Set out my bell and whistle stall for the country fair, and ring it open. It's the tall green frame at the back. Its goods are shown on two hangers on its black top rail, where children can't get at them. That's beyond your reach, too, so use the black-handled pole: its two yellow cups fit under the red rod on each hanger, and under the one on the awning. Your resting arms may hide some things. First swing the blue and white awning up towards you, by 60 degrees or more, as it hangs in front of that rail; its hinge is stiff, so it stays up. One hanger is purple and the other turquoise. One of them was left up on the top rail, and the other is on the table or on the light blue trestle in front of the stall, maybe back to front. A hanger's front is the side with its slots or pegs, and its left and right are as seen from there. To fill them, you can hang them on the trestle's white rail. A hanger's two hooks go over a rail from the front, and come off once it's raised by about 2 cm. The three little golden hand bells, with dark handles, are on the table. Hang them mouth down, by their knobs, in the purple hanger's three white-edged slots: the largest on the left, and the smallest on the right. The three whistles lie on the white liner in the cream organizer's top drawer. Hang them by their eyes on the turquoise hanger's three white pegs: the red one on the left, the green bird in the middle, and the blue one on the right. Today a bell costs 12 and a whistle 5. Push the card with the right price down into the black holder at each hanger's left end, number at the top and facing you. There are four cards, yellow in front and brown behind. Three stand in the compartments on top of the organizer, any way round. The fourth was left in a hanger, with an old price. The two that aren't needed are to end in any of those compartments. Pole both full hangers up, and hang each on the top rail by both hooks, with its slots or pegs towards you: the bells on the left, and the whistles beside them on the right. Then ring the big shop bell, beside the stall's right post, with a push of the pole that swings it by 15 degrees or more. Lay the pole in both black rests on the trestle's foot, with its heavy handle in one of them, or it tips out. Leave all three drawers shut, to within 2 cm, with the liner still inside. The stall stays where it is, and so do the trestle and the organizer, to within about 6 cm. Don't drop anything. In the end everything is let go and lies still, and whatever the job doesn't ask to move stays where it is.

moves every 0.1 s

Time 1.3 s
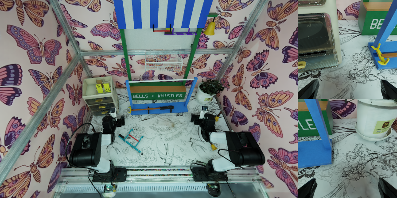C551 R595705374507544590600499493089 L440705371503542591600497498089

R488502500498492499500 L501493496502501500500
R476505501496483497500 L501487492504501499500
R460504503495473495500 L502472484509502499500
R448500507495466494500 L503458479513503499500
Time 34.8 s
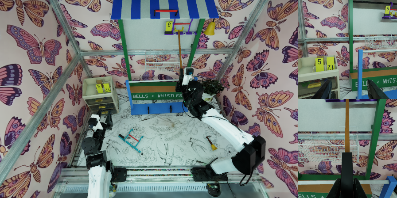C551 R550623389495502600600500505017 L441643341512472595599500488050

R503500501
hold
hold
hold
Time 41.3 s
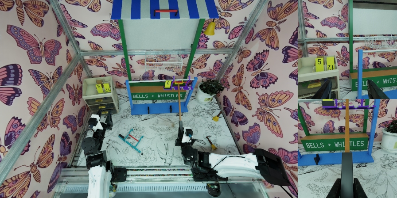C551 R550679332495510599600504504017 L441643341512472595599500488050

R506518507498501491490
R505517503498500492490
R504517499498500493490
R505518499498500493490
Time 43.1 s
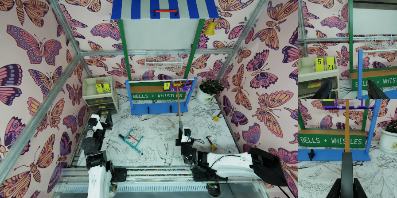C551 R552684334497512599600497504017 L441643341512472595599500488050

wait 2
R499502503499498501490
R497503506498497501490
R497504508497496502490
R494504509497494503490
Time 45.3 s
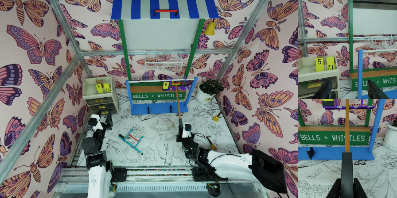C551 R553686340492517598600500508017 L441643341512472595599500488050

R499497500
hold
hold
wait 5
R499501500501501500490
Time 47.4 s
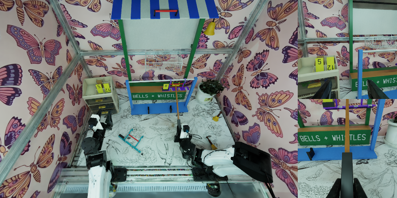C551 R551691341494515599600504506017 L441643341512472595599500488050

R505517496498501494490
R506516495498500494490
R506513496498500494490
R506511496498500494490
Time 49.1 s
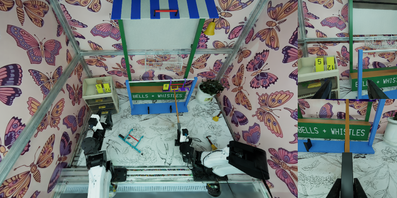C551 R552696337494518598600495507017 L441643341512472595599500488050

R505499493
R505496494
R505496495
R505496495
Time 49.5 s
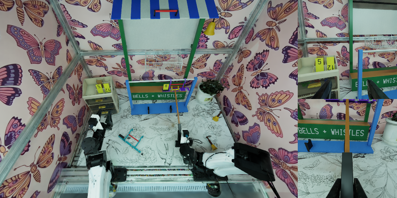C551 R553695335495517598600496506017 L441643341512472595599500488050

R504497495
R504497495
R503496494
R503495494
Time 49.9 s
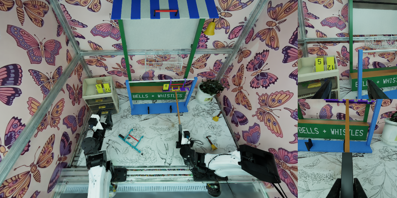C551 R553694333494517598600496506017 L441643341512472595599500488050

R502495493
R501494494
R499492495
R498489496501502504490
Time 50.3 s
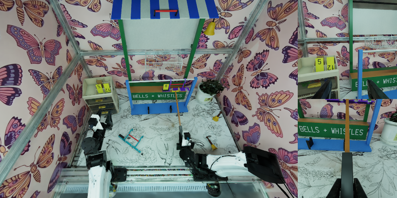C551 R554694331494518598600495507017 L441643341512472595599500488050

R498490498501502504490
R500492499501502503490
R500493501501502503490
R499493501501502503490
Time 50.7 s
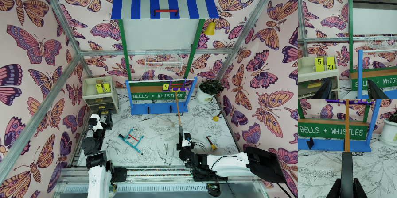C551 R553694330494518598600495507017 L441643341512472595599500488050

R498493501501501504490
R498493501501501504490
R498493501500501503490
R499494501
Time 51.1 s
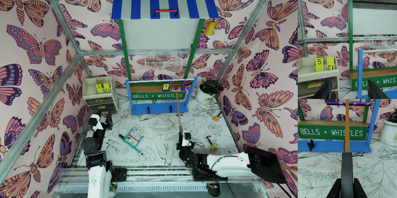C551 R553692330495517598600497506017 L441643341512472595599500488050

R499497501
hold
R501503500
R501502500
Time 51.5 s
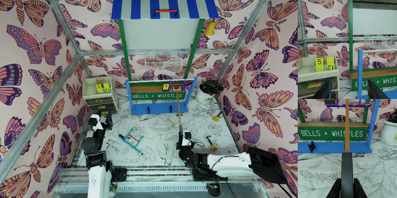C551 R553691330495517598600499506017 L441643341512472595599500488050

R501502500
hold
hold
hold
R503502496
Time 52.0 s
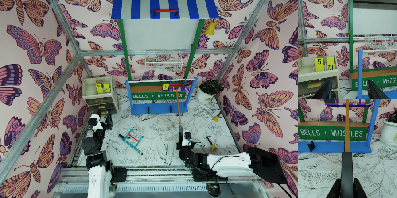C551 R553691330495517598600498506017 L441643341512472595599500488050

R505504493500502499490
R505503490
R504502489
R503499489500501500490
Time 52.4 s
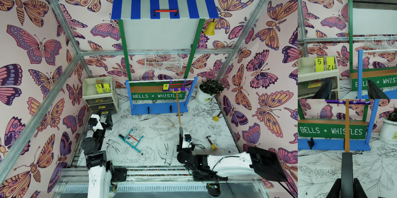C551 R553693327495518598600496506017 L441643341512472595599500488050

R502498490
R501499489500498500490
R500501488499496499490
R496503484498491499490
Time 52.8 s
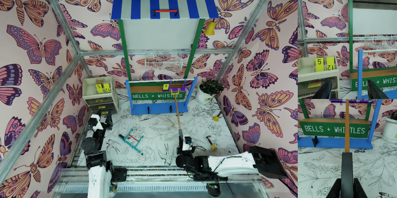C551 R552693324492519598600497509017 L441643341512472595599500488050

R492503481497488499490
R486505478496483498490
R483508478494481497490
R481511479493479496490
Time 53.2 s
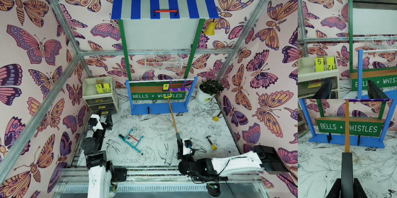C551 R547692317474522594597501526017 L441643341512472595599500488050

R480514481493477494490
R480516485493477492490
R477514488494477493490
R476511491494478494490
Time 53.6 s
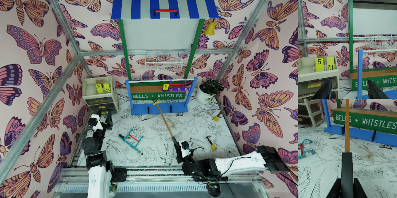C551 R542696313458530586590498544017 L441643341512472595599500488050

R476509493495479495490
R477506495495480497490
R477505496496481497490
R478505498496481498490
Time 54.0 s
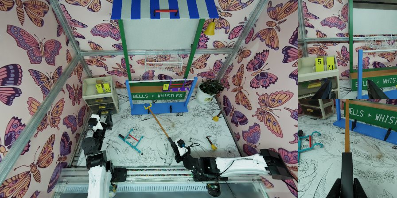C551 R537698314448536578583497556017 L441643341512472595599500488050

R479504498496482498490
R480503499497482499490
R480503499497482499490
R481501501497482500490
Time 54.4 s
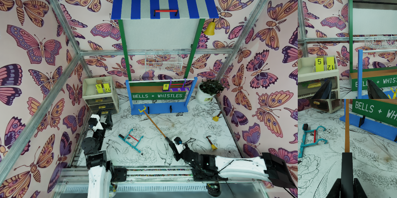C551 R535701316443543570576496565017 L441643341512472595599500488050

R481499502498482500490
R482496502498482501490
R482493502499482502490
R483490504500482503490
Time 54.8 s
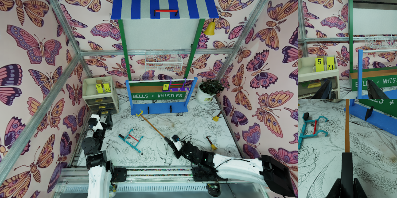C551 R535705319439551561570496572017 L441643341512472595599500488050

R484488506501482504490
R486488507502482504490
R487488506502482505490
R489488506503482505490
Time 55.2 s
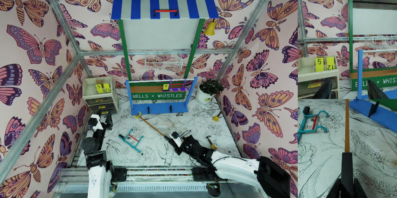C551 R536708323436555554563497577017 L441643341512472595599500488050

R491488507503481505490
R494488509504482505490
R495488509505481504490
R497489508505481504490
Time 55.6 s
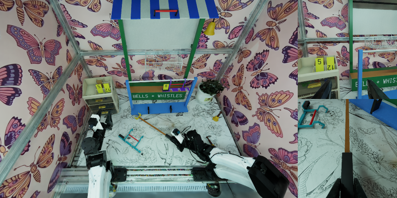C551 R539710327434557548558499581017 L441643341512472595599500488050

R499491508505481504490
R503493508505482504490
R505496507504482504490
R506496506504482504490
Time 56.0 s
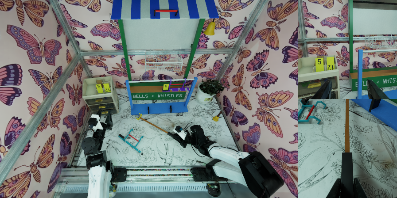C551 R544712333430558542551499586017 L441643341512472595599500488050

R506497505504482504490
R507498503504482504490
R508500501504483504490
R509501502503483503490
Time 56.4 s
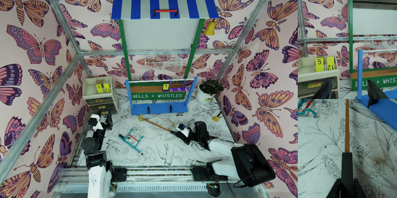C551 R550714337428559537545498589017 L441643341512472595599500488050

R510501503503484503490
R511502508503486503490
R512504510503489503490
R504509503502490504490
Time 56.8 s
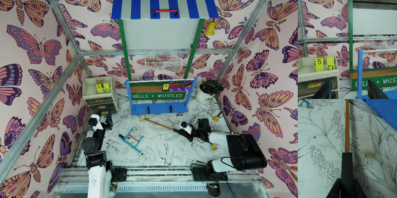C551 R557718343429561534540497591017 L441643341512472595599500488050

R496511496502490504490
R491511490500491505490
R491509491500492505490
R492506490500494505490
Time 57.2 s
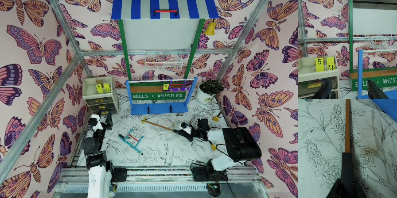C551 R557722343427561531537497593017 L441643341512472595599500488050

R494503489499495504490
R495502489499495504490
R495501488498496504490
R495501488498496504490
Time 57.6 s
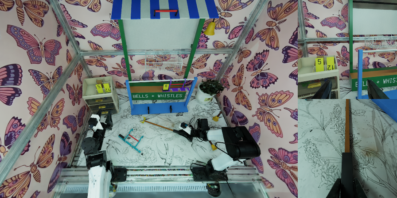C551 R557723344427561531536496593017 L441643341512472595599500488050

R494501488498496504490
R495501489498496504490
R496500491498497503490
R497499495499498503490
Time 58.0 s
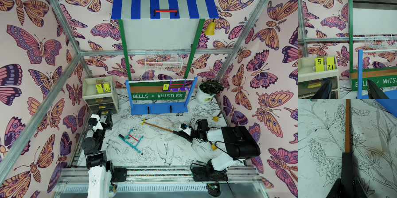C551 R556723341425560529534498594017 L441643341512472595599500488050

R498499496
R498499498
hold
hold
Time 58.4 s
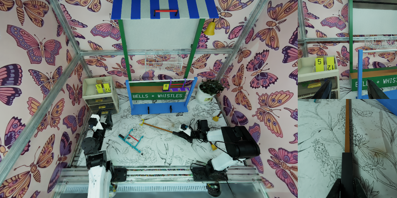C551 R556723340424559527533499594017 L441643341512472595599500488050

hold
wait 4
R501499501500500499514 L504516500492500502500
R501499501500500499514 L507532500483501504500
R504495494497499499513 L510539497477501506500
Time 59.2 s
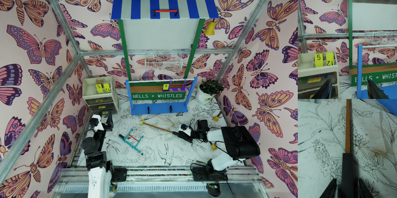C551 R556723340423559527533500594030 L441648341513480597599501487050

R507490488494499499500 L512540494475502508500
R511478491497499499500 L514538490473502510500
R514468496500500499500 L514541487471501511500
R512470499502500499500 L516545485468502512500
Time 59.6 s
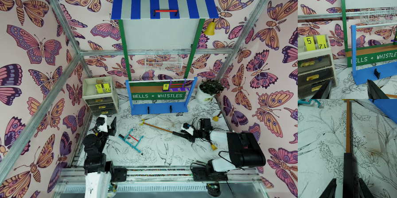C551 R558716339424558528533499594030 L447657338518504598598505482050

R510475499501500499500 L517548483466502513500
R506488496 L517550482465502513476
R504495496 L518552483464503514476
R502498497 L517553483464503515487
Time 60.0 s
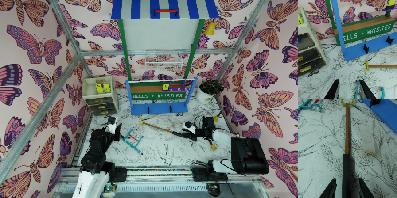C551 R560712339423558527533499594030 L457669334525538589595508470026

R502497499 L516551482465503515500
R502497500 L516547482466503515500
R502496501 L516543482467502514500
R502496502 L517541482468502513500
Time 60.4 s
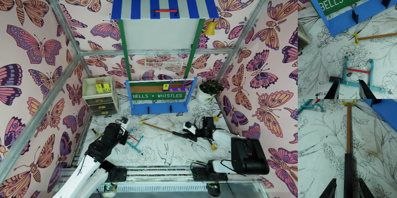C551 R560712338423559527533500594030 L466684329524571566590509457026

R502497502 L518540481468503513500
R502499501 L518539481468503513500
L519537481468504513500
L520536482469504512500
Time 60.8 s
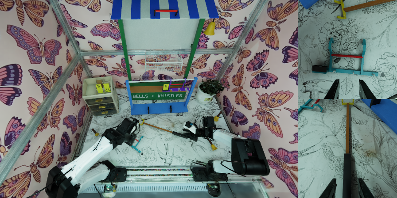C551 R560711339424559527533499594030 L473698325514592536586507449026

L522536482470505511500
L521532485475504508500
L519530489479503507500
L510526489486502505500
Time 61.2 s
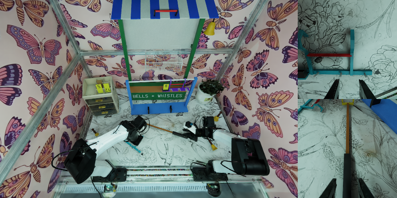C551 R560711339424559527533499594030 L479709323505599512583503444026

L503522489490501503500
L500513491495500501500
L498509491496500501500
L496507490496500502500
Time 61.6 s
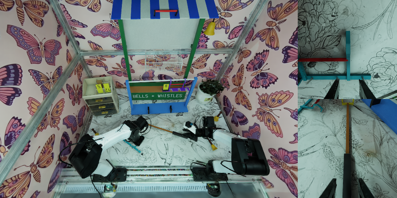C551 R560711339424559527533499594030 L481713323505600508582501443026

L496506490495500502500
L495506490495500503500
L495506489495500503500
L495505490496500503500
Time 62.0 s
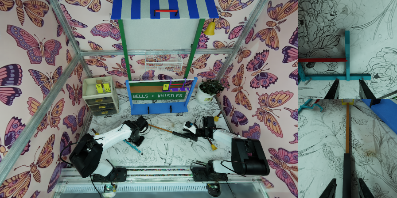C551 R560711339424559527533499594030 L480714322504600507582500443026

L496503492497500502500
L497501495
L498500497
hold
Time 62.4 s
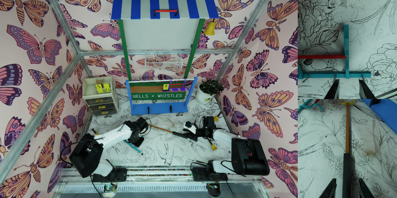C551 R560711339424559527533499594030 L480715320503600505582500443026

hold
hold
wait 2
L502507505502499498500
L503513510503498497500
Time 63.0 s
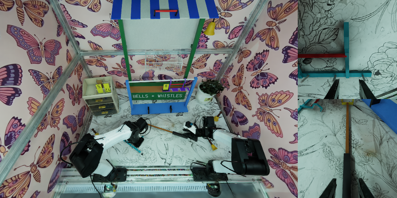C551 R560711339424559527533499594030 L479716320503600504582500443026

L503512510503498497500
L504513510503498497500
L503513509503499498500
L502514507
